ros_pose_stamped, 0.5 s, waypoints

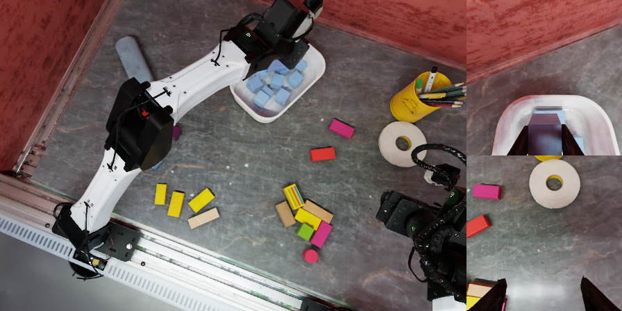R 294 -311 143, 51 -2 -86, -2 -100 1, 72. L 592 13 117, 67 -31 -68, -42 -91 0, 29. Camera 125 13 786, 21 7 -97, 35 -94 1
right_pose: {position: {x: 0.2938, y: -0.3112, z: 0.1425}, orientation: {x: 0.964, y: -0.011, z: 0.264, w: 0.006}}
right_gripper: {position: 0.0723}
left_pose: {position: {x: 0.5922, y: 0.0129, z: 0.1166}, orientation: {x: 0.894, y: -0.198, z: 0.393, w: 0.088}}
left_gripper: {position: 0.0290}

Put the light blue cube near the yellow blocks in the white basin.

right_pose: {position: {x: 0.2937, y: -0.3112, z: 0.1425}, orientation: {x: 0.964, y: -0.011, z: 0.264, w: 0.006}}
right_gripper: {position: 0.0722}
left_pose: {position: {x: 0.6020, y: 0.0063, z: 0.0564}, orientation: {x: 0.894, y: -0.200, z: 0.391, w: 0.088}}
left_gripper: {position: 0.0181}
